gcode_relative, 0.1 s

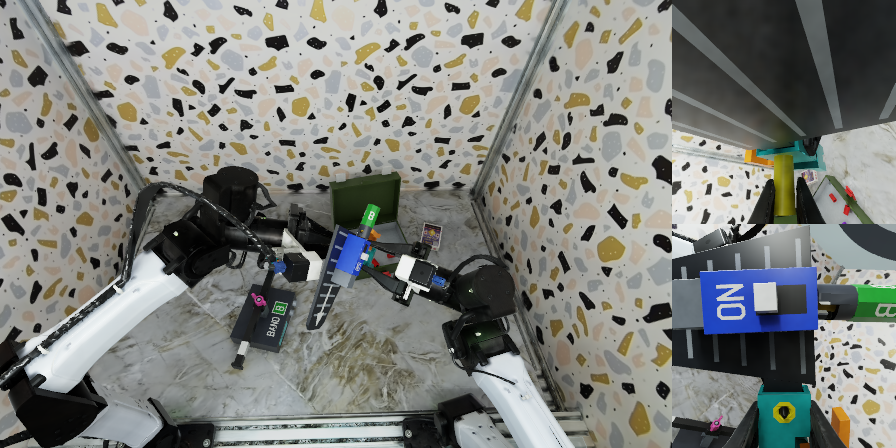R 201 -112 421, 34 92 22, 76 -40 51, 34. L 216 -67 427, -2 -97 -24, -51 22 -84, 13. Camera -119 -55 884, 64 -2 -77, -3 -100 0

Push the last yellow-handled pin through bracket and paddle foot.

T1 G91 G1 X-1.6 Y0.4 Z1.1 A0.1 B-0.4 C0.3 S0.0
T2 G91 G1 X2.1 Y1.5 Z-0.5 A0.2 B0.0 C0.7 S0.0
